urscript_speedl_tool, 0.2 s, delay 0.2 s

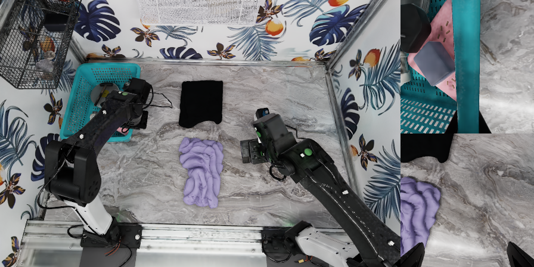R 177 675 261, -7 88 48, 99 0 16, 91. L -264 786 398, -31 92 23, 95 32 -1, 13. Camera 871, 0 91 41, 100 1 0

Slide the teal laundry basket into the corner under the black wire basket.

speedl(in_tool([0.000, 0.000, 0.000, 0.00, 0.00, 0.00]), a=5) # right
rq_move(4) # right
speedl(in_tool([0.098, -0.061, 0.051, 0.00, -0.02, 0.00]), a=5) # left
rq_move(255) # left
